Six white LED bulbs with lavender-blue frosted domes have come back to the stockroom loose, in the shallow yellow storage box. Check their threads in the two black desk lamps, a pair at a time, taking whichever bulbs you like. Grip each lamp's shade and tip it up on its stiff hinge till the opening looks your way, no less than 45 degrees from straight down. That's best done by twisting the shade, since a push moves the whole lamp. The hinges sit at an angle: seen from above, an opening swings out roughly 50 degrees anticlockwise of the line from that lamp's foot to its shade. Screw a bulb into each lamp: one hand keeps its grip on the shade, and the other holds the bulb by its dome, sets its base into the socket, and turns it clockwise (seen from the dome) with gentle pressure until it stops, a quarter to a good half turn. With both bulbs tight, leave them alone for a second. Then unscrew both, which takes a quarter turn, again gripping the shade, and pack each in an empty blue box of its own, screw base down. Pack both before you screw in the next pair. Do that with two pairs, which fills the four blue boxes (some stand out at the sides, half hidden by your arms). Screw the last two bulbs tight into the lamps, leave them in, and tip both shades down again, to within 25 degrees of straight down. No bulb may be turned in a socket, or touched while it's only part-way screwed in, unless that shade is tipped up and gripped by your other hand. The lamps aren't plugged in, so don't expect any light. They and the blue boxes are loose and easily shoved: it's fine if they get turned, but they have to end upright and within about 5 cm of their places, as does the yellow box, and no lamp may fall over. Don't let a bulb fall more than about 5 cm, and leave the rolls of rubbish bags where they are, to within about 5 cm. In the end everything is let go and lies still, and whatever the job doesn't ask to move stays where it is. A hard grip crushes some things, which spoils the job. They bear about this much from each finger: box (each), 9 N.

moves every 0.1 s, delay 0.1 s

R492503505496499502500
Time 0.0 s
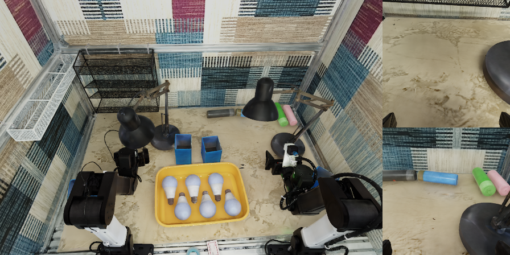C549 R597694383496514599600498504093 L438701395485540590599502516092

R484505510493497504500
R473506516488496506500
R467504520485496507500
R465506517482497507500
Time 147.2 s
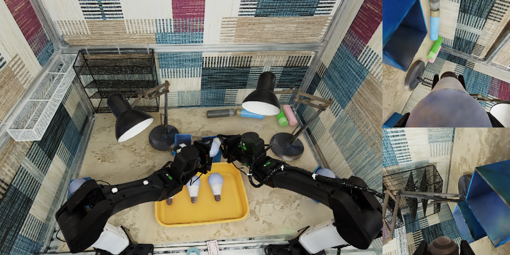C549 R529677384448535578509593464030 L521670374557526578494407536064

hold
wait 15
R500501500499500500527
R500501500499500500527
R500502500499500500519
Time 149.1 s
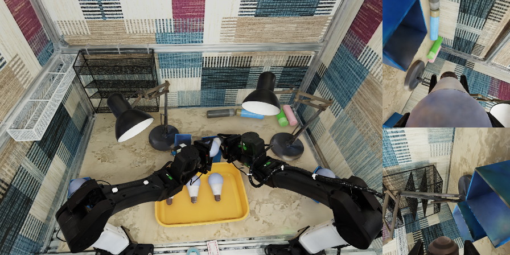C549 R529677384448535578509593464055 L521670374557526578494407536064

hold
R508496488
R515491476
R515490476
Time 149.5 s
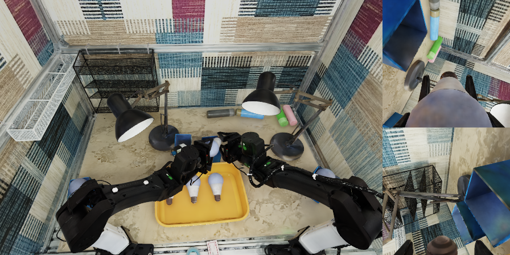C549 R531676382448536578509593464056 L521670374557526578494407536064

R521483478500500497500
R525482483499500494500
R527483484498499491500
R530476485499499490500 L507494499503500499500
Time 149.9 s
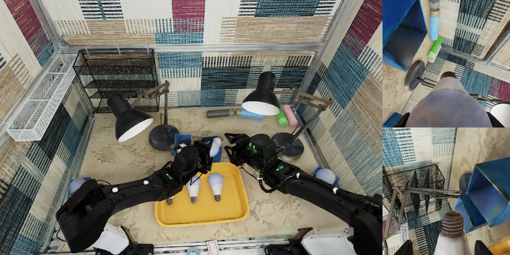C549 R538670377450536578511593464056 L521670374557526578494407536064

R529471485499498489500 L514489499506500497500
R529471484499498488500 L519484500508500496500
R533469480499497486500 L531472498513499491500
R536468476499497484500 L540458497518497486500
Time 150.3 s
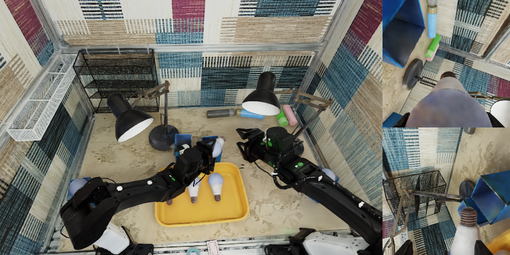C549 R547658374453539579519592465056 L525670373558522579493406532064

R534461473502493481524 L545445495522495481500
R529456472505490479524 L543438494523493477500
R522455473507487477512 L534436492521491474500
R517457474508485476500 L528438490519490472500
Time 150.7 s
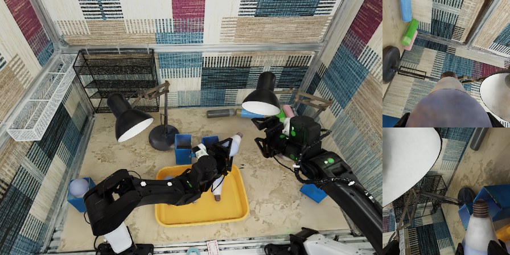C549 R558641369457540580535590474079 L541661370558499581478404514064

R517463480508487476500 L519444489515490473500
R518468487508490477500 L513451490512490474500
R517477494507492479500 L507458492509491477500
R519482503505495480500 L505465493507493480500
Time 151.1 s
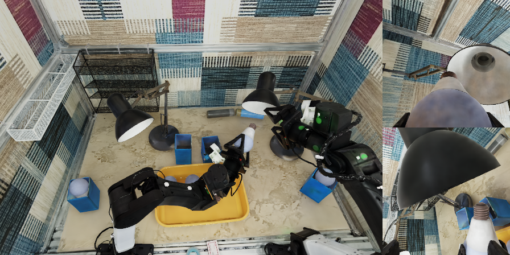C549 R565625366458539582554583487079 L548649366548475584455411500064

R523482510505497481500 L504471493506494483500
R525479516505499481500 L504475492505496484500
R519482524505496482500 L505480494504497487500
R512485530505492482500 L505483496503498490500
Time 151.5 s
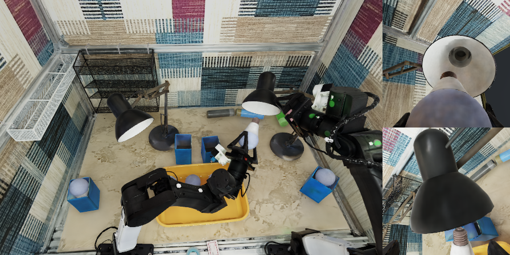C549 R574618372466541585567574491079 L550643364539464585442419493064

R507490533504490483500 L505485498502498492500
R502494523503491487500 L505488498501499495500
R498496518503491490500 L506493497
R496495514504491492500 L506497497
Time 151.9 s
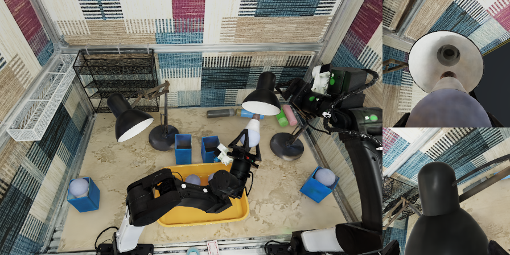C549 R576616383466544583577564497079 L549640364534460585436424490064

R497493517504492494500 L506498498
R497496517503493495500 L507498498
R497497514503494496500 L507498498
R497497508502495497500 L507499498
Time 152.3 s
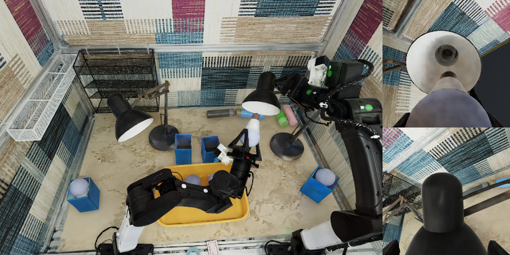C549 R576615389464544582580560503079 L550639364534460585435424490064

R497496505502496497500 L506501499
R497495506503497498500 L504502500
R497498507502497498500 L503502500
R497499508502497498500 L502501500
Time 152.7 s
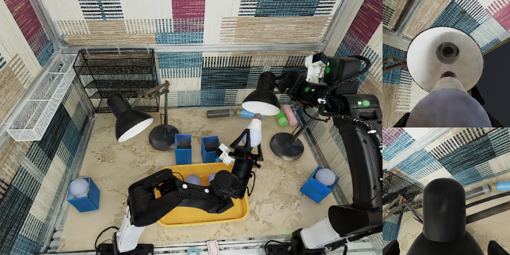C549 R575614391463544582581558506079 L551640364535460585436424490064

R497498510502497498500
R497497506502497499500
R497495503503497500500
R498495500502498500500
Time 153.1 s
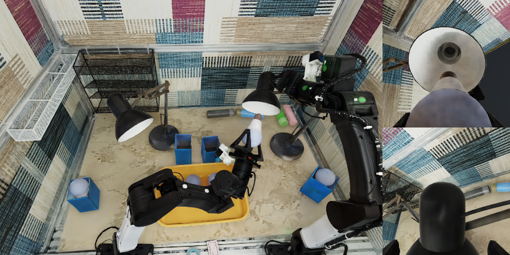C549 R575615393462545581582557507079 L551640364535461585437423491064

R499495500
R499495500
R499496500
R499496501
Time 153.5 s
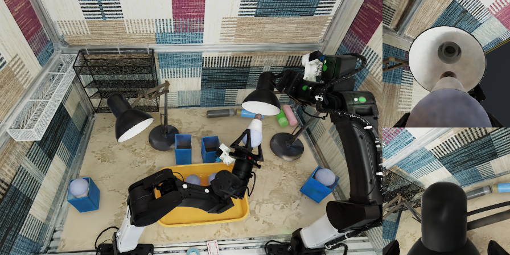C549 R574615393461544581582557508079 L551640364535461585437423491064

R500497501
R500497501
hold
hold
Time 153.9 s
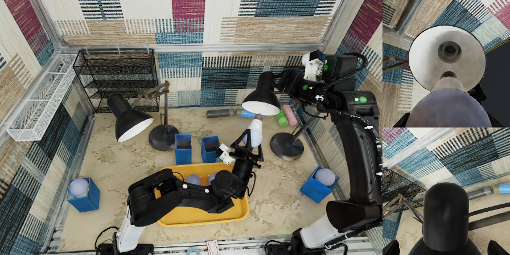C549 R574614393461543581582557509079 L551640364535460585437423491064

hold
R496504512 L502496508500499500500
R492508521 L504494515500498501500
R492510523 L506494516
R492510522 L505496519499498503500
R493506517 L505499518498498503500
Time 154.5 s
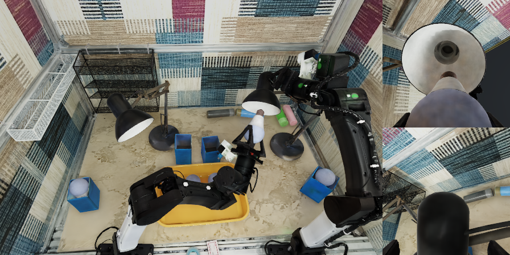C549 R573618400460544580582557509079 L553637367534459585436424489064

R493502515 L506500516498499503500
R494502513 L506501514498499502500
R497501509 L504503510498500502500
R498501507 L503503509
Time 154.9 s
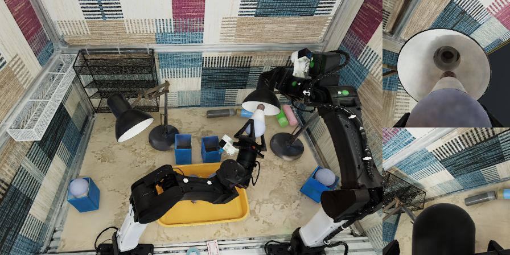C549 R571619404459543580582557511079 L554635371533461586438422488064

R498501507 L502502509498500501500
R497502509 L502499511498499501500
R496504509 L502499512
R496504509 L502500511
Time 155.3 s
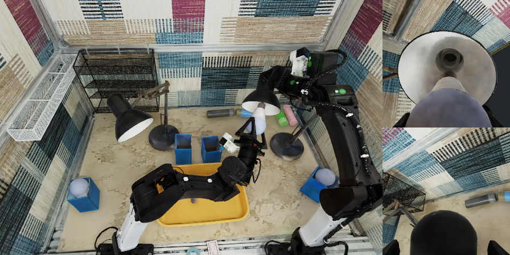C549 R570619405459543581582556511079 L555635373533462586439422489064

R497502506 L502502508
R499501503 L501503506
L500503504
L499502503
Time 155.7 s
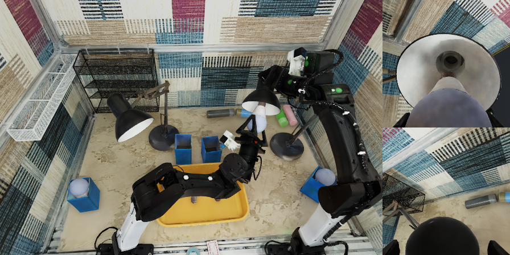C549 R570620407459543581582556511079 L556635374534462586440421489064

L499502503
L499502503
R499500500500502501461 L499501503
R499501500500501500461 L499501502
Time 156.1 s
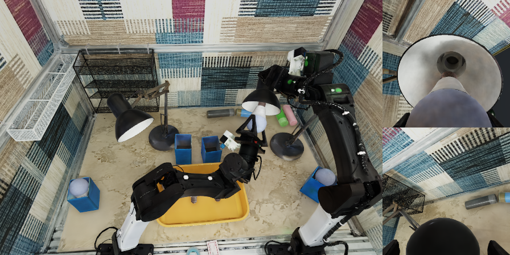C549 R570620407460543581582557510060 L556635375534463587439421490064

R500501500500501500480
R500501500500501500482
R500501500500501500482
R500501500500500500482
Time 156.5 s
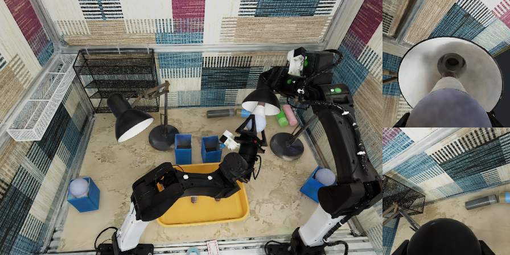C549 R570620407461543581582557510059 L555635375533463587439421490064

hold
hold
hold
L502497505500498499500
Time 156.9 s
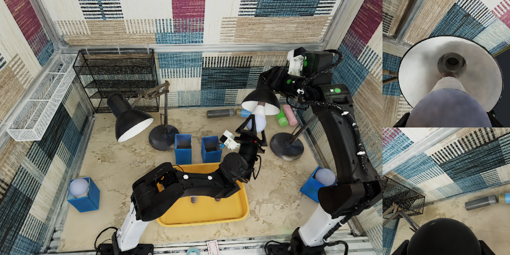C549 R570620407461543582582557509059 L555635375533463587439421490064

L504495511501497497500
L506493516501497496500
L505495518501496496500
L503496515501497497500
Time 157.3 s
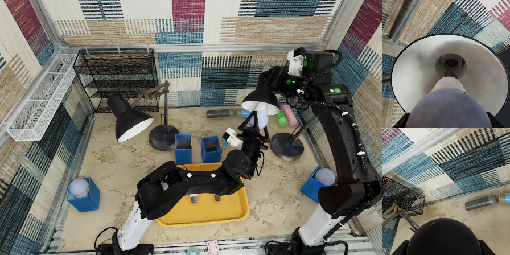C549 R570620407461542582582557509059 L558633379530460587436424487064

L502497510501498498500
L501498507
L501498506500498498500
L501498505
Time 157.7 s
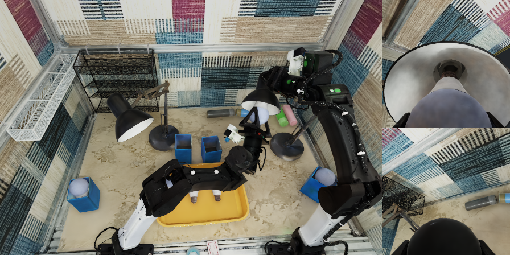C549 R570620407461542582582557509059 L559632382528459587435426485064

L502499505500499498500
L501500506
L501499507500498499500
L501498508501498498500
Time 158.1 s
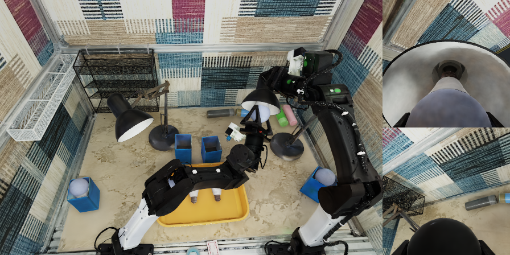C549 R570620407461542582582557509059 L560631383527458586434427485064

L502498509501498498500
L503498509501498498500
L503497509501498498500
L503497507501499498500
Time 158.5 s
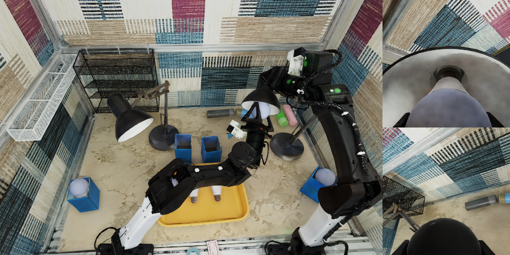C549 R570620407461542582582557509059 L561630386524455586432429482064

L502498505
L501497506500500501500
L501495508499500503500
L501495508499500503500
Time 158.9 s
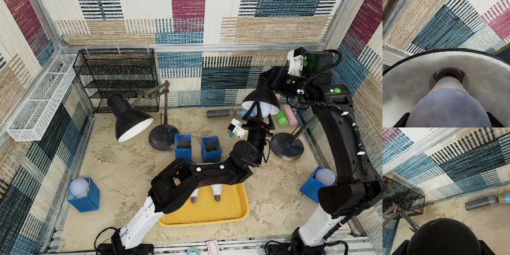C549 R570620408461542582582557509059 L561630387523455586431430482064

L501496507499500503500
R499502498 L500497506
R499502498 L500497506
R499502498 L499496506
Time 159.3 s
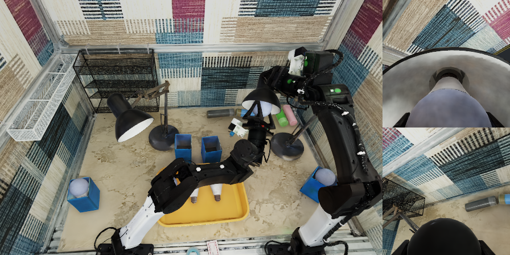C549 R570619408461542582581557509059 L561629387523455586431430482064

R499502498 L499496506
R499502498 L499496506
R499502498 L499496506
R499502498 L499496506
R499502498 L499496506
R499502498 L499496506
R499502498 L499496506
R499502498 L499496506
R499502498 L499496506
R499502498 L499496506
R500502498 L499496506
R499502498 L499496506
R499502498 L499496506
R500502499 L499496506503496510490
R500502499 L499496506505492517490
R500502499 L499497506507488523490
R499502499 L500497507508486526490
R499502499 L500498507508485528490
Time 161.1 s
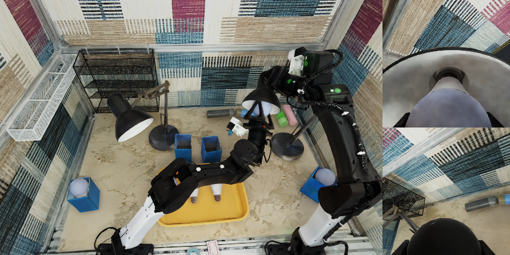C549 R570619408461542582581557509059 L561629387523455586443422474064

R499502498 L500498507509484529490
R500502499 L500498507509484529490
R499502499 L501498507509484530490
R499502499 L501498507509484530490
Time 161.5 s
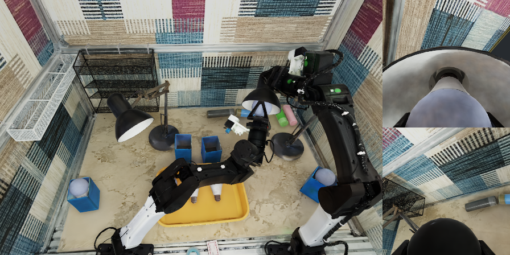C549 R570619408461542582581557509059 L561629387522454586467414462064

R499502499 L500498507509484530490
R500502499 L500498507510484530490
R500502499 L500498507510484530490
R499502499 L501498507510484530490
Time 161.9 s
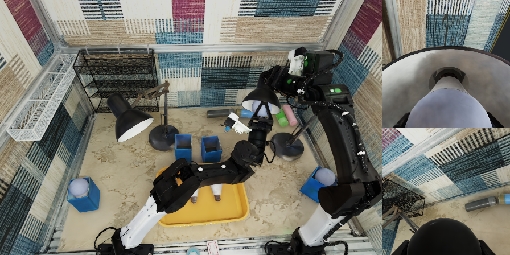C549 R570619408461542582581557509059 L562628387521453586495412452064

R500502499 L501498507510484530490
R500502499 L500498507510484531490
R500502499 L500498508510484531490
R500502499 L500498508510484531490
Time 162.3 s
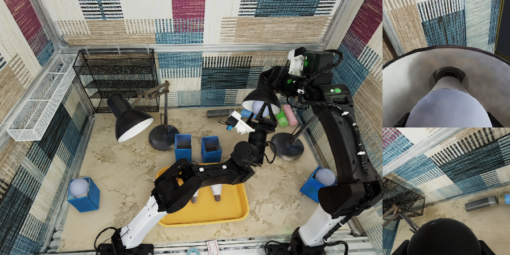C549 R570620408461542582582557509059 L562628386520451585523418447064

L501498508510484531490
L501499508510485530490
L501499508510485530490
L500498508510485530490
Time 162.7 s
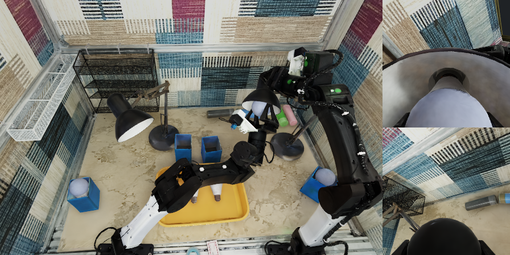C549 R570620407461542582582557510059 L562627386520450584547430447064

L500499508510484530490
L500499507510484530490
L501500507509484530490
L500500507509484530490
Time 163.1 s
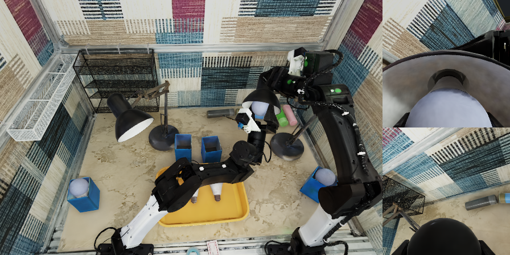C549 R570620407461542582582557510059 L563627387522448583572452451064

L500500507509484530490
L500501507509484530490
L500501507510484531490
L500501507510484531490
